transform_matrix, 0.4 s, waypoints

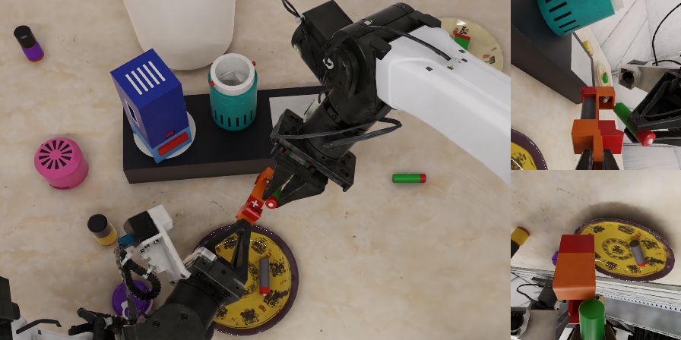R 248 -40 138, -35 52 -78, -44 -83 -35, 13. L 210 4 110, 86 -48 -17, -3 -38 92, 5. Camera 3 -2 745, 41 -2 -91, -1 -100 2
right matrix: 0.828 -0.439 -0.348 0.248 -0.220 -0.826 0.519 -0.040 -0.515 -0.353 -0.781 0.138; gripper: 0.013
left matrix: 0.509 -0.028 0.860 0.210 0.789 -0.383 -0.480 0.004 0.343 0.923 -0.173 0.110; gripper: 0.005

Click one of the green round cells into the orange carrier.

right matrix: 0.797 -0.464 -0.386 0.247 -0.214 -0.815 0.539 -0.036 -0.565 -0.347 -0.749 0.152; gripper: 0.000
left matrix: 0.521 -0.029 0.853 0.208 0.780 -0.390 -0.490 0.002 0.346 0.921 -0.181 0.110; gripper: 0.000
